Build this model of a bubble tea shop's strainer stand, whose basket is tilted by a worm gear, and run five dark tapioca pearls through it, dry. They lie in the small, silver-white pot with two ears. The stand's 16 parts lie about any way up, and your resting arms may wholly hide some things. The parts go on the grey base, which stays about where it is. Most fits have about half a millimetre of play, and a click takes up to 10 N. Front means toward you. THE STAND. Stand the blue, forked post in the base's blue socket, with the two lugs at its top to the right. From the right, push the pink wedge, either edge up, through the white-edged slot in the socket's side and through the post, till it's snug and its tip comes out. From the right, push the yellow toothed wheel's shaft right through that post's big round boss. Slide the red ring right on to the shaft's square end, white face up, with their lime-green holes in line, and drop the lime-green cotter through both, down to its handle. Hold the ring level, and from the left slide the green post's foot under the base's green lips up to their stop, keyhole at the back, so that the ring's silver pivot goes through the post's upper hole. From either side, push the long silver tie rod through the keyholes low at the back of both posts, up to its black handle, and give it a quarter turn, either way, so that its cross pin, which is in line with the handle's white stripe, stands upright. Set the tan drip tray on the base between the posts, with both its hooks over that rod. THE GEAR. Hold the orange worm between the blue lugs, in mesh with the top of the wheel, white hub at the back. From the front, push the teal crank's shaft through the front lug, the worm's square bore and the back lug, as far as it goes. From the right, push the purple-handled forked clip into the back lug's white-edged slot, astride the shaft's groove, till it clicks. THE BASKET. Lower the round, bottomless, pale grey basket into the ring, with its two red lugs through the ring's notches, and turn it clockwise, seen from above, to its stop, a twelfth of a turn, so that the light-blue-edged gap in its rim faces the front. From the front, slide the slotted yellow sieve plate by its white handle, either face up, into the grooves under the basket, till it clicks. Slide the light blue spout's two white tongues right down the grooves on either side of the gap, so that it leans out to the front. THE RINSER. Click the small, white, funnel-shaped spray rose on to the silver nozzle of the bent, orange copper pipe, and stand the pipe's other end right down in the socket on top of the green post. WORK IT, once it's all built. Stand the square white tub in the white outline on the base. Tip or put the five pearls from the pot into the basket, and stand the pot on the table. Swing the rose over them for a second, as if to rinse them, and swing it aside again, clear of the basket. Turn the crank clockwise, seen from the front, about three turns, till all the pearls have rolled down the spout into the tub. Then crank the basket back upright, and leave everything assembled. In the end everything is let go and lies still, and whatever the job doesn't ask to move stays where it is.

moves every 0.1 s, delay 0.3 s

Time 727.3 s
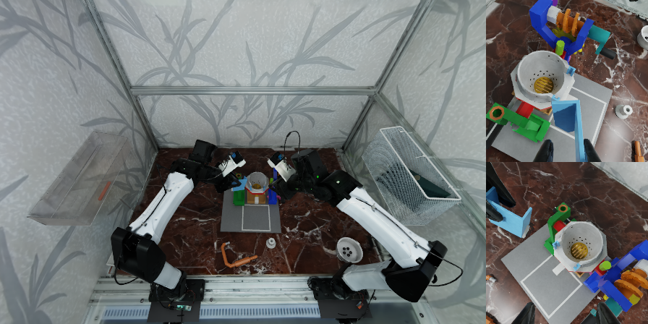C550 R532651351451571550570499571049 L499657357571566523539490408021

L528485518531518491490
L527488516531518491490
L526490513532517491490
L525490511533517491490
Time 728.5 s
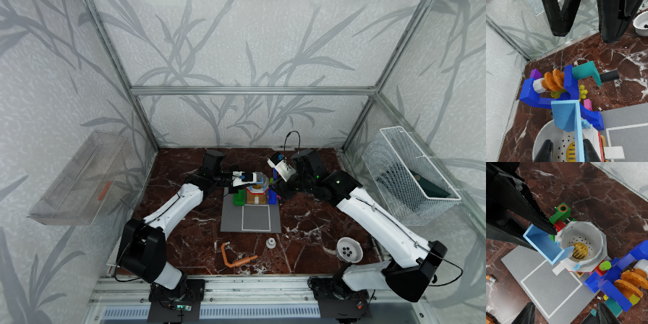C550 R532651351451571550570499571049 L514660360589539522501548412021

L506496505511503495490
L505499505508502496490
L505502505506502497490
L504503505505501497490
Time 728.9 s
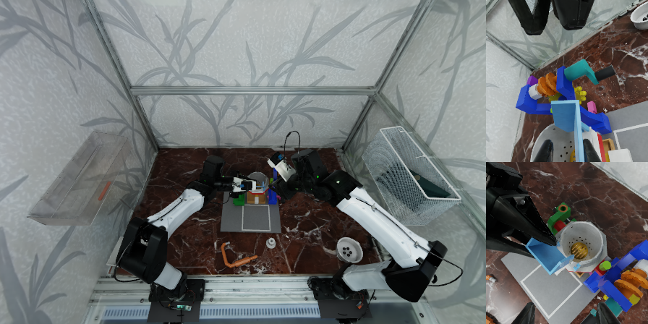C550 R532651351451571550570499571049 L516664358592533522497559420021

L504504506504501497490
L504507506503501498490
L504505507503501498490
L504503507504501498490
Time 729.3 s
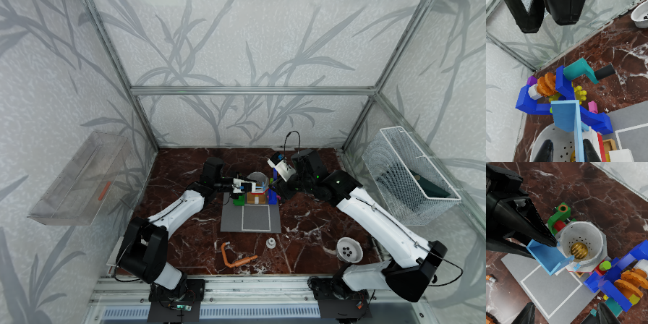C550 R532651351451571550570499571049 L516665358592533522497560420021

L504502507504501497490
L505501506504501497490
L505501507504501497490
L504500507504501498490
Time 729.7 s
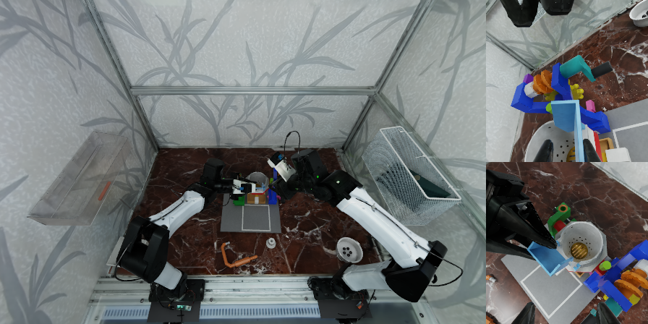C550 R532651351451571550570499571049 L516667358592533522497560420021

L504500505503501498490
L503497503503501498490
L502495502503501498490
L501497501
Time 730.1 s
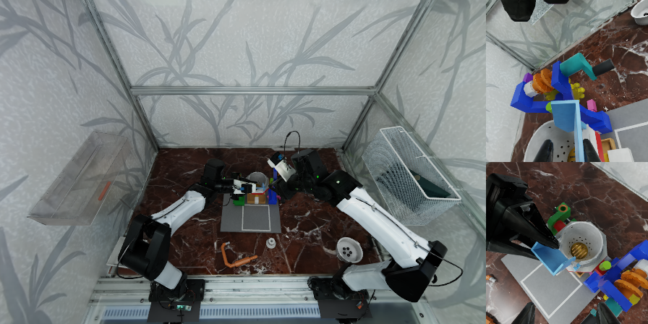C550 R532651351451571550570499571049 L516668359592532522497561421021

hold
hold
hold
hold
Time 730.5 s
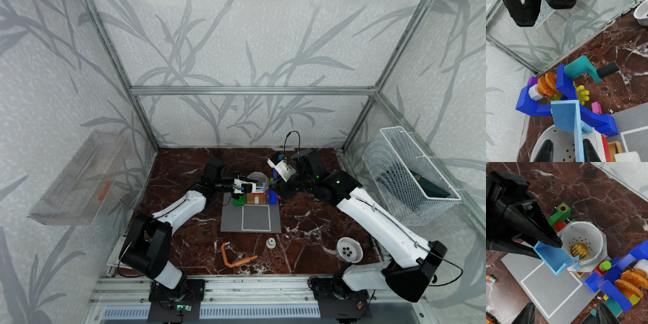C550 R532651351451571550570499571049 L517667360593530522498563423021

L500503500
L501504500
L502506500
L502507499
L501506499
L501503499
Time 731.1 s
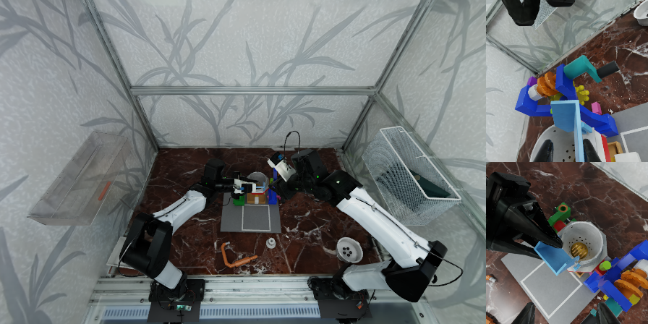C550 R532651351451571550570499571049 L517667360593530522498563422021

hold
hold
hold
hold
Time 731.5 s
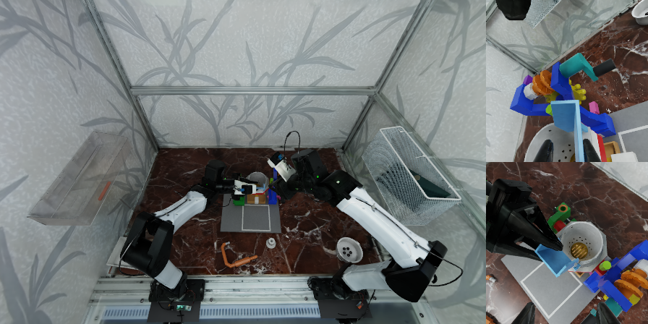C550 R532651351451571550570499571049 L517669359593530521497563422021

L500502500499499501490
L500503501
L500503501
L500502501
L499502502
L499503502
L499503502
L499503502
L499504502
L499505501
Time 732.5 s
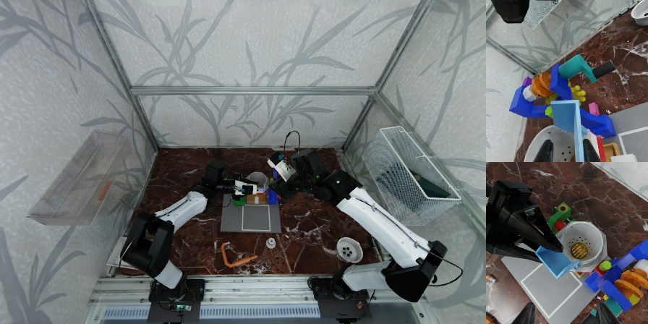C550 R532651351451571550570499571049 L518669359593530521497563422021

L500506501
L500505501
L499507501
L499508501
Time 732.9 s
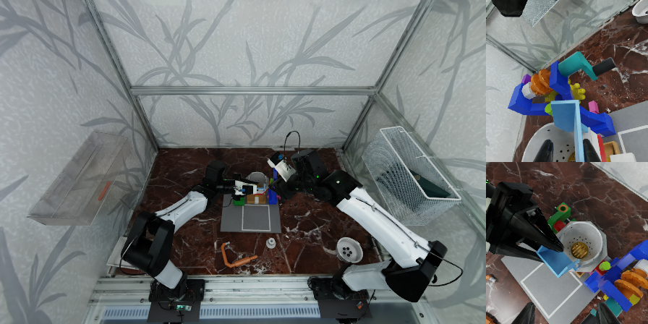C550 R532651351451571550570499571049 L517670359593531522497563422021

L499508500
L499508500
L499508500
L499508501
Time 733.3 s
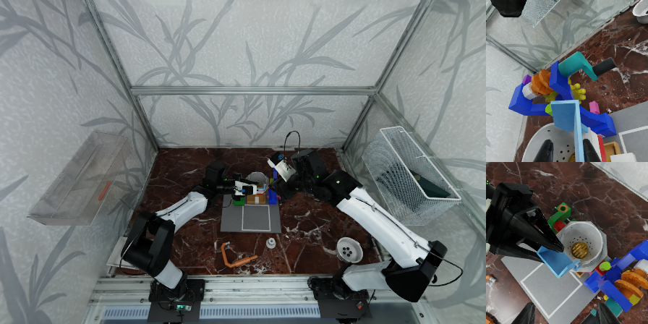C550 R532651351451571550570499571049 L518670359593530522498563423021

L499508501
L499508501
L499507501
L499507500
L499507500
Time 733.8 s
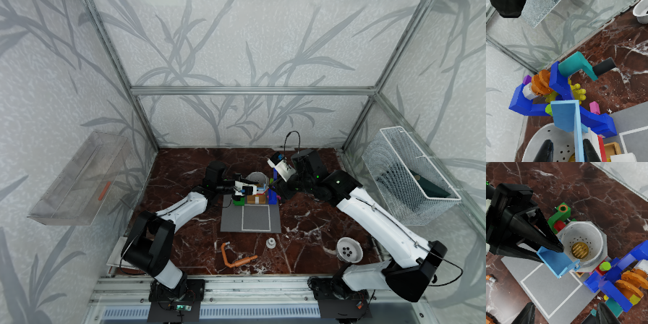C550 R532651351451571550570499571049 L518670359593529522498564423021

L499507500
L500500496499502499490
L500493492499505498490
L500493492499504498490
L501493492499504498490
L501496492499504498490
L501498492498504499490
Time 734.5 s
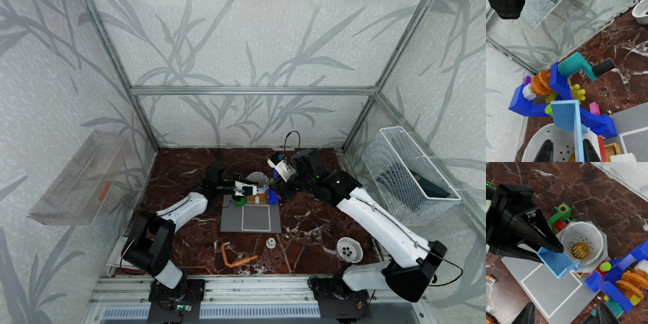C550 R532651351451571550570499571049 L518670359593529521498564423021

L498499499499501500490
L495500505500498501490
L498501500499500500490
L500501495498502500490
L502502491497504499490
L504502487496506499490
L504502487496506499490
L501503491496504500490
L499503494496502500490
L497505496496501501490
L497505496496501501490
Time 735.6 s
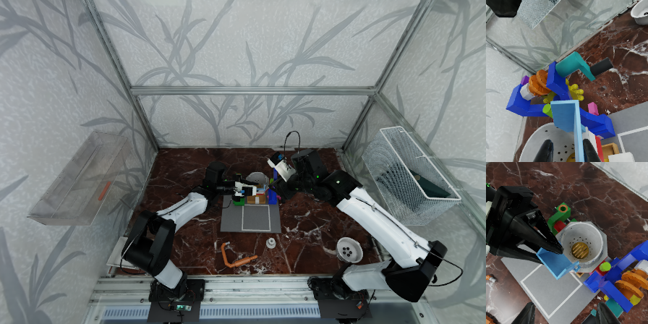C550 R532651351451571550570499571049 L518670359593529521497563423021

L499503498498500501490
L500500500501500500490
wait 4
L500502500499500501490
L501505501498500502490
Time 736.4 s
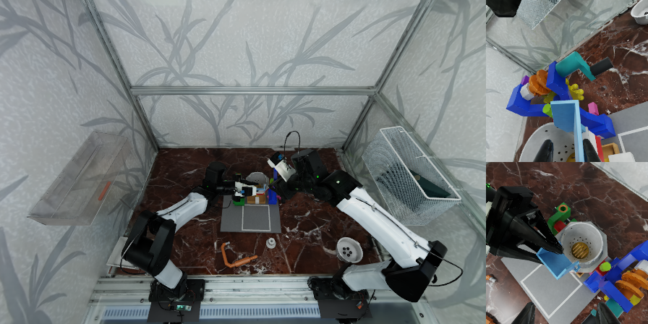C550 R532651351451571550570499571049 L518671359593529521498564423021

L500504501
L500504501
L500504501
L500504501
L500504501
L500504501
L500504501
L500498501
L500491499
L501491499
L501491499
L501491499
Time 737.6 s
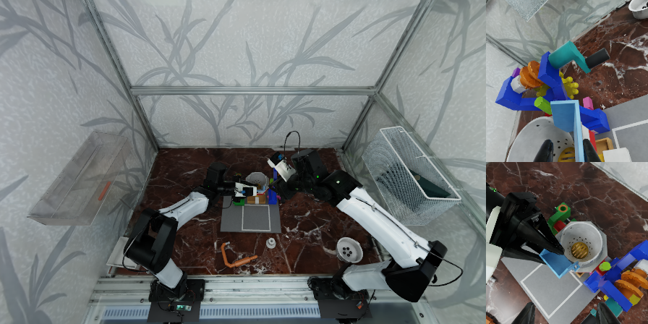C550 R532651351451571550570499571049 L517674360592532521496561421021

L500491499502500498490
L501492499502501498490
L501492499502500498490
L501492499
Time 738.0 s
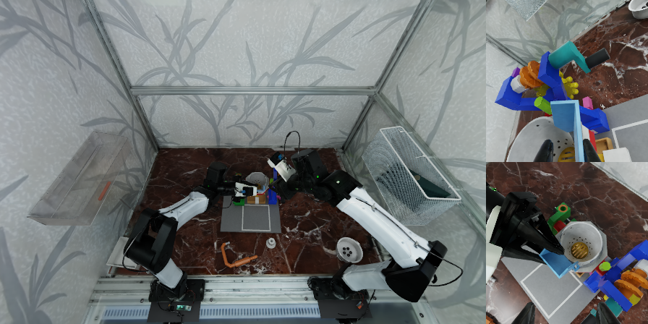C550 R532651351451571550570499571049 L517674360592533521496561421021

L500492499
L500493500
L500497500
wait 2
L500503500
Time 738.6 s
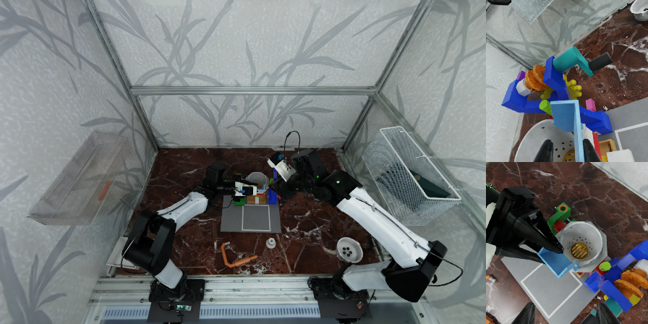C550 R532651351451571550570499571049 L517672359593531521497562422021

L500503499
L500503499
L500503499
L500492498
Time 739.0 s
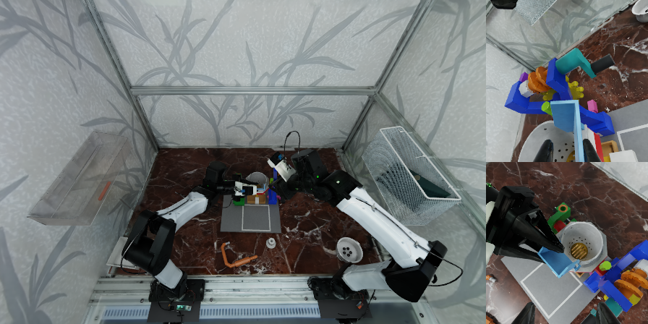C550 R532651351451571550570499571049 L518671360593530522498563422021

L500480497
L500480497
L500481499
L500490500
L500498500
L500499500
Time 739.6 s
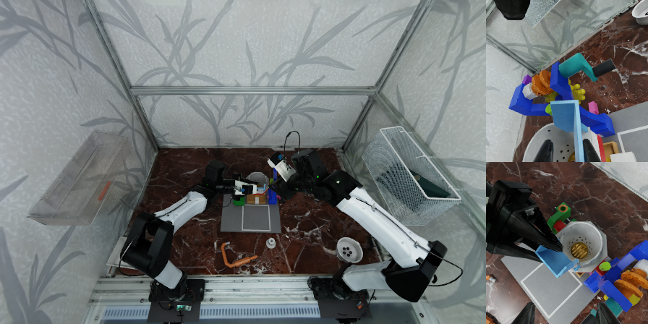C550 R532651351451571550570499571049 L517668359593530522498563422021

L500500501
L500501501
L500502501
L500504501
L501505501
L501506501
L501507501
L500507501
L500507501
L500507501
